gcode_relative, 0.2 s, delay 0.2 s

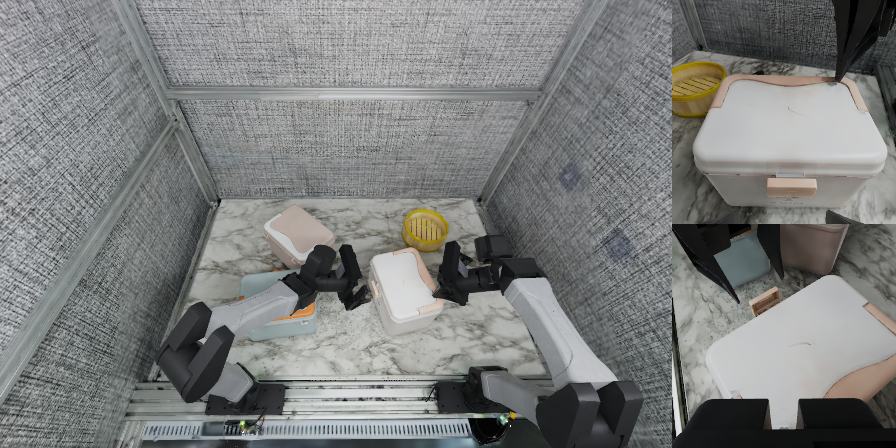R 218 -213 173, 24 67 -71, 93 -37 -3, 0. L 255 -15 143, 21 -89 -41, -97 -24 1, 74. Camera -121 66 900, 63 -1 -77, -1 -100 0

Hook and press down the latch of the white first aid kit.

T1 G91 G1 X-0.8 Y-0.9 Z-3.4
T2 G91 G1 X1.2 Y-3.3 Z-1.2 A0.1 B0.1 C0.0 S73.8
